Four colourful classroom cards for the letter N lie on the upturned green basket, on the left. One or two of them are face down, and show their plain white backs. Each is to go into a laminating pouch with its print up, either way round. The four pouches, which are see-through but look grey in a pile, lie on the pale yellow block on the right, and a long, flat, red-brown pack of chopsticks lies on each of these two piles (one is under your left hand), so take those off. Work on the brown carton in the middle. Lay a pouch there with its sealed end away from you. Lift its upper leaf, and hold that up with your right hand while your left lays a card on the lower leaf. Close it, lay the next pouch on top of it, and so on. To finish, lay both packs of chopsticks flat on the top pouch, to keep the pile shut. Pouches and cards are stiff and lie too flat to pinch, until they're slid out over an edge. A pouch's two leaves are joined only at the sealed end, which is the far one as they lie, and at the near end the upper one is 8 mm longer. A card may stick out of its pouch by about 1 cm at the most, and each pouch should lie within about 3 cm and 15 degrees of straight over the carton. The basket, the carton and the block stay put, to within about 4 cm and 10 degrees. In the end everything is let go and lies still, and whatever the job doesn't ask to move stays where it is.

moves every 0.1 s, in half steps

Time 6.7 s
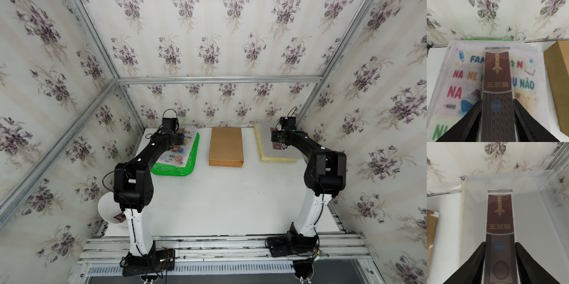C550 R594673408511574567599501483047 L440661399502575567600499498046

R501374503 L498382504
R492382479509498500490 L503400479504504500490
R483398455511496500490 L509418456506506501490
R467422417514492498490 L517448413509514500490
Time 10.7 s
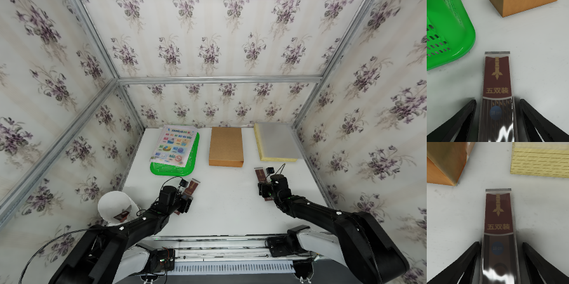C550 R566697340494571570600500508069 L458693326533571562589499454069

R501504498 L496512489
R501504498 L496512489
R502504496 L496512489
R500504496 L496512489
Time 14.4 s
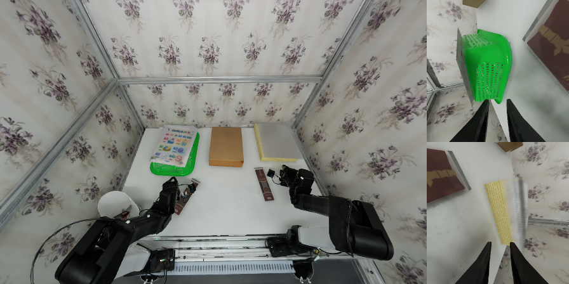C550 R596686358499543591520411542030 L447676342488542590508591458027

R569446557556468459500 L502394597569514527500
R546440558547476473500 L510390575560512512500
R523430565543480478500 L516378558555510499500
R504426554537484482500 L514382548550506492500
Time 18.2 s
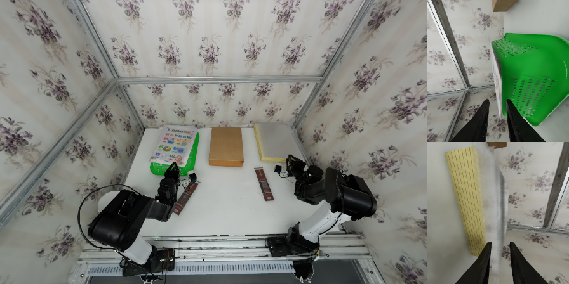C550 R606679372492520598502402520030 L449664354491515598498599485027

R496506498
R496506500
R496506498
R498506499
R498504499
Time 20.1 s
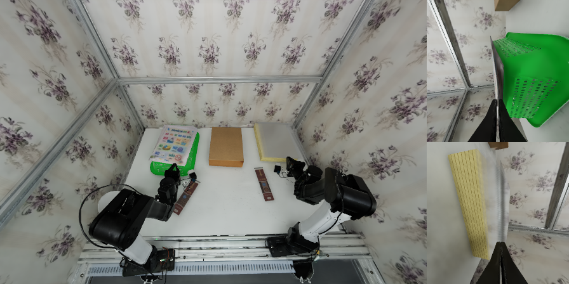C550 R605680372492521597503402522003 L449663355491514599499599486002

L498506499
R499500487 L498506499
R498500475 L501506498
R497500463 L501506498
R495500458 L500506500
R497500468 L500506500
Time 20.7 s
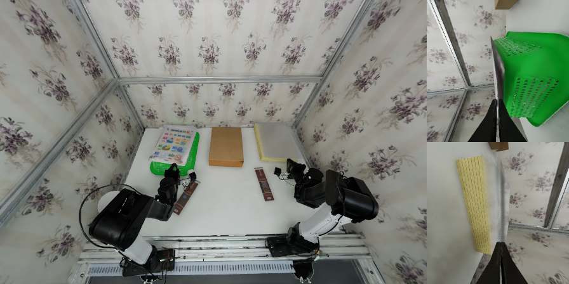C550 R605680368493521597503402522003 L448663355490513599499599486002

R497500481 L500506500
R496500489 L501506498
R495500491 L501506498
R498500490 L501506498
R497500492 L501506498
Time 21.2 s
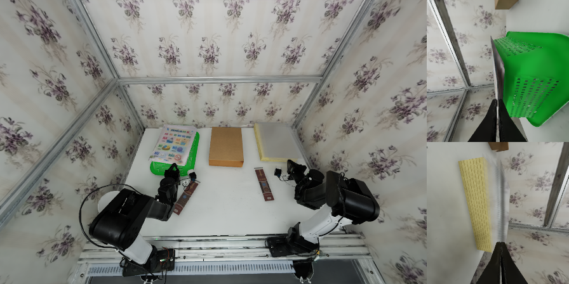C550 R605680367493521597503402522003 L448663355490514599499599486002

R497500492 L501506498
R495500496 L501506498
R497500497 L501506498
L501506498
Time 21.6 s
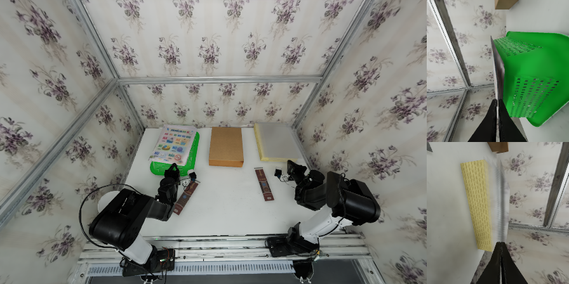C550 R604679366492521597503402522003 L448663355490513599499599486002

L501506498
L501506498
L501504498
L501504498
L500504500
L500504500
L500504500
L500504500
L500504500
L500504500
L500504500
L500504500
L500504500
L500504500
L500504500
R500502500500502500530 L500504500
R500502500500502500530 L501504498
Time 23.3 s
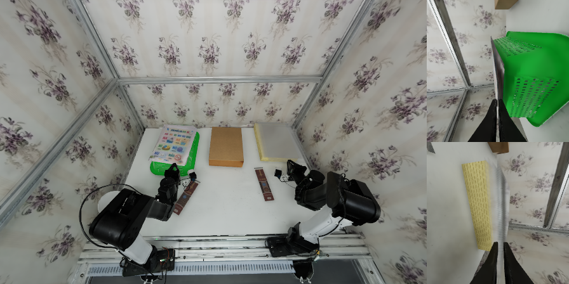C550 R604680366492522597503402522011 L448663355490514599499599486002

R500500500500502500521 L499504497
R503496503 L499504497
R505494504
R505494504
R505494509505502498500 L499484497503500499499
R505496513507500499500 L500466496504500500499
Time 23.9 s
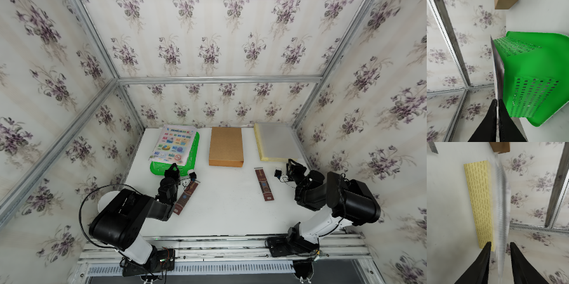C550 R604680365492522597503403523032 L448663355490514599499599486002

R503496517512500499500 L500446496507502499499
R504496521513500499500 L502434496512502497499
R504488520514500498500 L503440499514502498499
R503480517512500497500 L505448502515502496499
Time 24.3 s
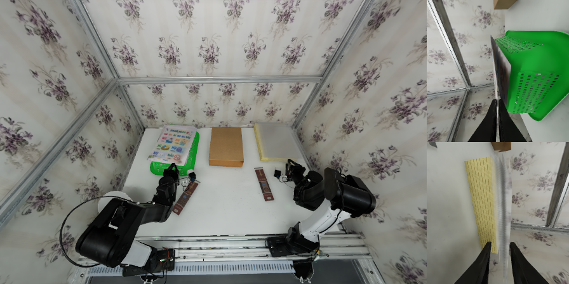C550 R605683367492521598504402521032 L448660353490517598497598483002

R501478513511500496500 L504452506518502495499
R500484511508500497500 L504452506518500495499
R499486508507500499500 L504452506519500493499
R498488510507498499500 L504452506519502493499
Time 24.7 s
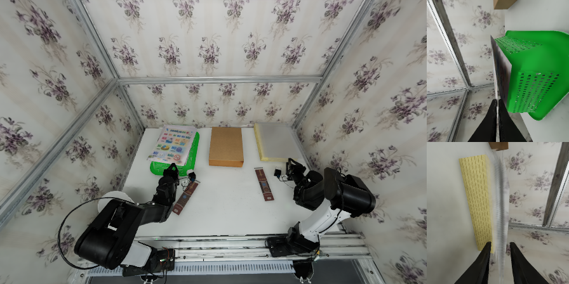C550 R605681367493519598503402519031 L448660353490517598497598483002

R499492508 L503454508518500495499
R499496506 L503454508518500495499
L504458506516500494499
L501462507516500494499
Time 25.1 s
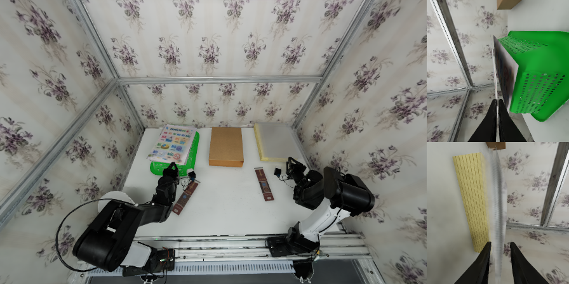C550 R605680369493516598503401516032 L448657354490514599498599486002

L500470504513500495499
L501484503508500497499
L502494501
hold
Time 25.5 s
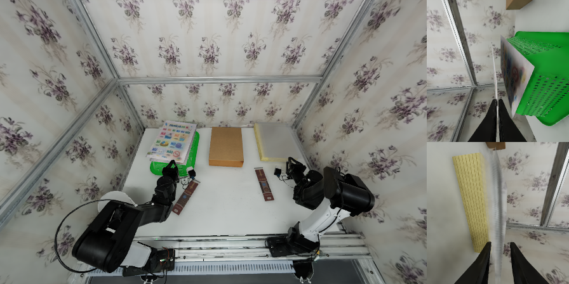C550 R605680369493516598503401516032 L448654354490509599499600491002

L500504500
L500506500
L500506500
L500504500
L500504500
L500504500
L500506500
L500506500
L500506500
L500504500
L500506500
R498502499500500500468 L500504500
R498502499498500499468 L500506500
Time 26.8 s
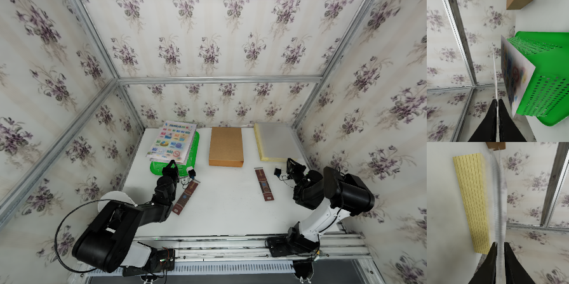C550 R605680369493516598503401516010 L448653354490509599499600491002

R498502499500500500487 L500504500
R501502498498500499493 L500504500
R501502498498500499493 L500504500
R501502498498500499493
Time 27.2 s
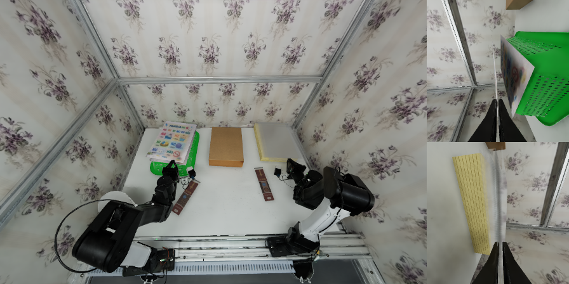C550 R605680369492516598503401516008 L448654354490509599499600491002

R499488497500500500493 L502488490501488498499
R500476496 L502474481503478497499
R495450491504500500493 L504460471506468496499
R490430489509500500493 L493446466511460496499
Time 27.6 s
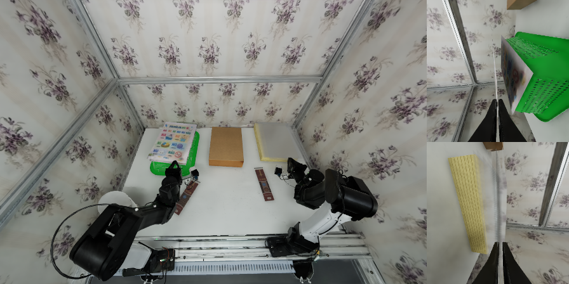C550 R605677369492516598503401516008 L451652352487509599500600491002

R445430480512500499493 L483460475508464497499
R406446471508500501493 L474478484503472499499
R368472467 L474492490500482500499
R366480472501508503493 L482494492500488500499
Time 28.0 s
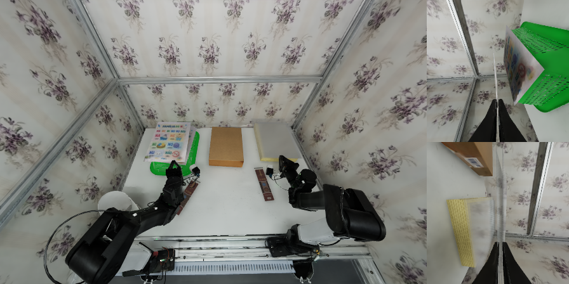C550 R584666365483510598500400510008 L451649350474508596502600493002

R372484477499516502493 L488488492503492499499
R382486480499522502493 L492486494504494500499
R389490487499528502493 L495488496
R393490498501530503493 L499492497
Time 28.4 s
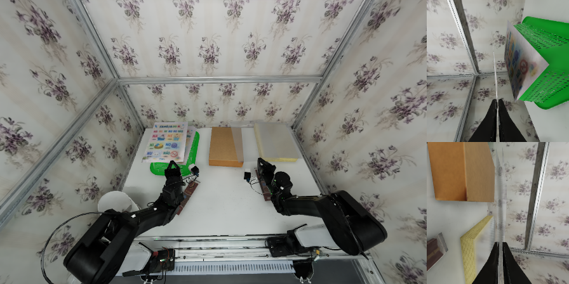C550 R558666361478512597497401511008 L449648350471507595502600493002

R391488517505532504493 L503494499
R390490525506530505493 L503496499
R387492528506530505493 L503496499
R383488526508526506493
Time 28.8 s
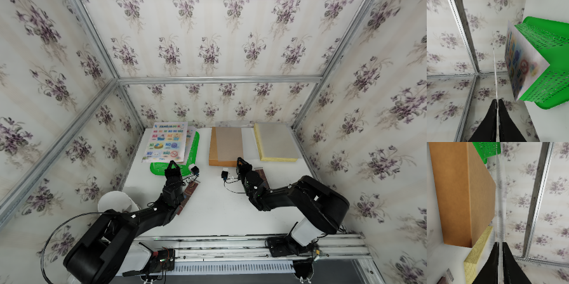C550 R532667363481512597496401511008 L449648349471507595502600494002

R404496523507524508493
R427512520506522507493
R476536513503520503493
R502550510503518503493
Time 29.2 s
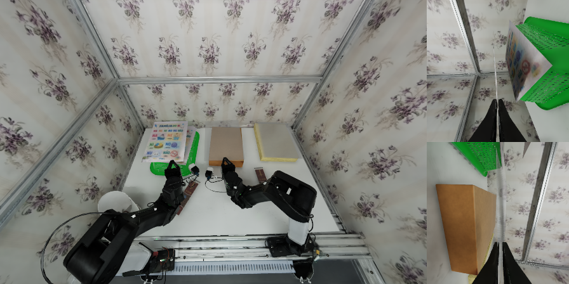C550 R513670365484510598496401510008 L449647349471506596502600495002

R519528506506514507493
R517500506508512510493
R517476506509510513493
R515474505509510513493
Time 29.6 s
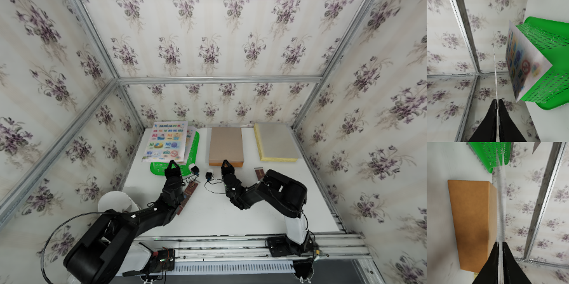C550 R515676365487512598494401511008 L449647349471505596502600495002

R514478504508508510493
R514478504507508510493
R512484503506506507493
R508490501504504506493
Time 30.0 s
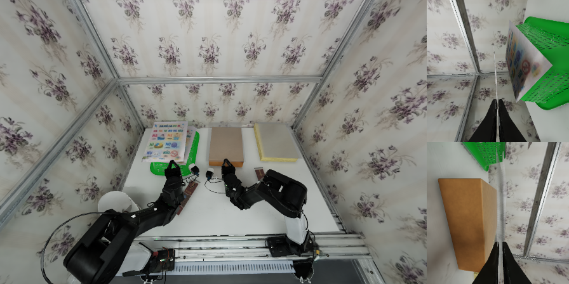C550 R515674366489509599497400509008 L449647349471505596502600495002

R506492501
R504498500
hold
hold
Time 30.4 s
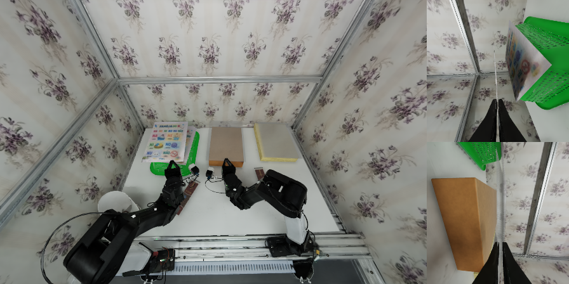C550 R516673366490507599500400507008 L449647349471506596502600495002

hold
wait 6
R499514502496500498493
R500528500
R499542502494500499493
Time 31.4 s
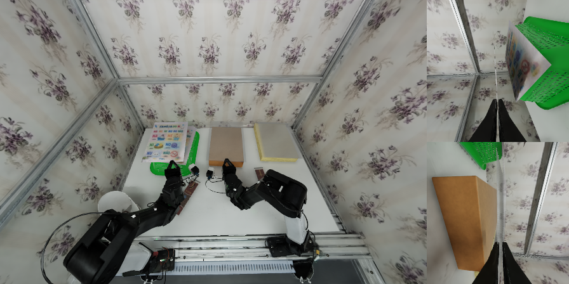C550 R516674366490508599500400508008 L449647349471506596502600495002

R497554501492500499493
R498544499492500499493
R497526501
R497512501498498499529
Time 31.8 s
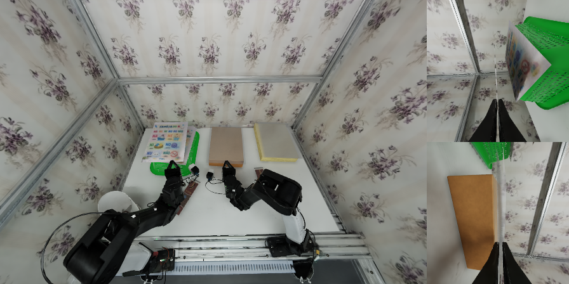C550 R516679366491511599500401511011 L449647349471506596502600495002

R497510501498498499529
R497510501498498499521
R496510500
R496510500
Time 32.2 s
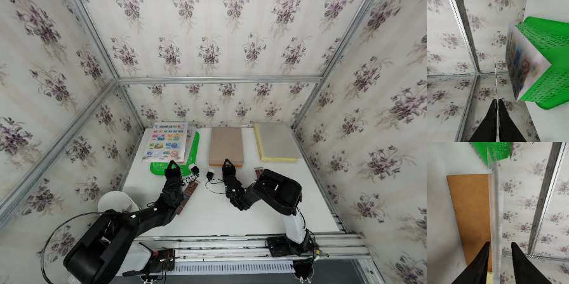C550 R517679366491511599500401511035 L449647349471506596502600495002

R496510500
R496506494
R497500488496500500500
R497496483
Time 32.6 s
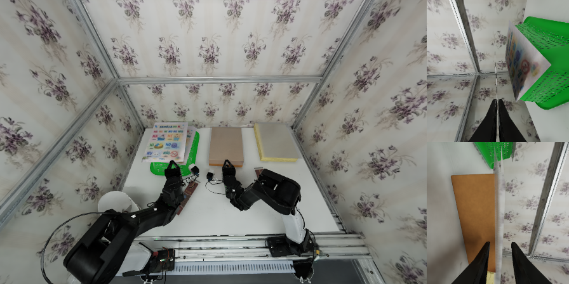C550 R517681366491512599500401512035 L449647349471506596502600495002

R498496479494500499500
R497492481
R498486486
R500484491
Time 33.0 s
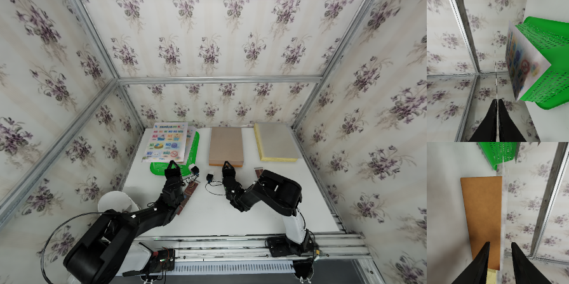C550 R516682364490515598499401515035 L449647349471506596502600495002

R502484495
R502484495
R502484495
R502492496
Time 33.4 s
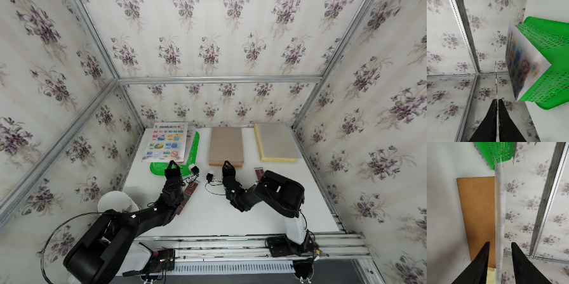C550 R516680363490514599500401514035 L449647349471506596502600495002

hold
hold
hold
hold
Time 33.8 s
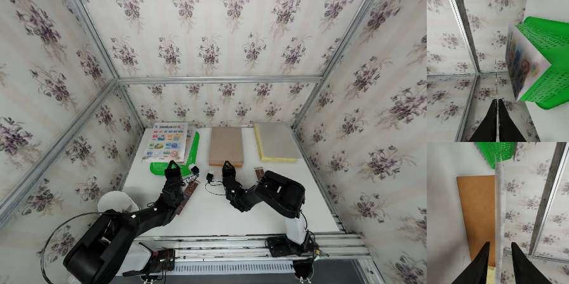C550 R516680363491514599500401515035 L449647349471506596502600495002

hold
R500500500500500500464
R500500500500500500464
R500500500500500500485
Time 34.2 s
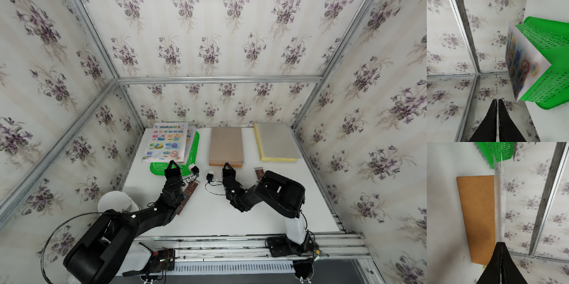C550 R516680363491514599500401514002 L449647349471506596502600495002

hold
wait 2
R500486500
R499470502504500500498
R499440506496500500498
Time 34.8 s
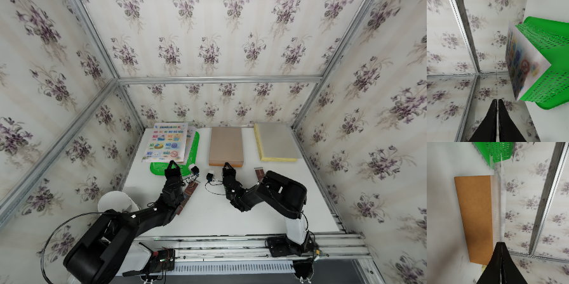C550 R517678363491515599500401515002 L449647349471506596502600495002

R501416512485500500498
R502394525473500501498
R499386537463498503498
R506408545452498498498 L522502499
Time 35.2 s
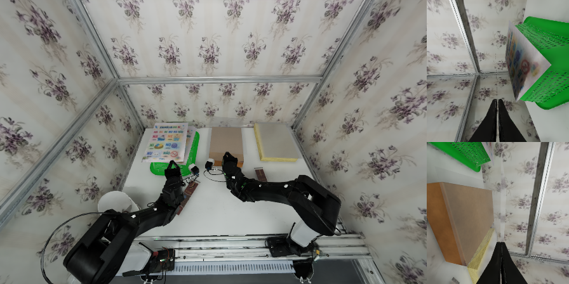C550 R516655367491519598506402520002 L450647349471506596502600495002

R512438543442496492498 L546504496
R510462537437494489498 L585508492498496499499
R509470533437494489498 L608508494498490499499
R508480526441494491498 L620506493498484499499
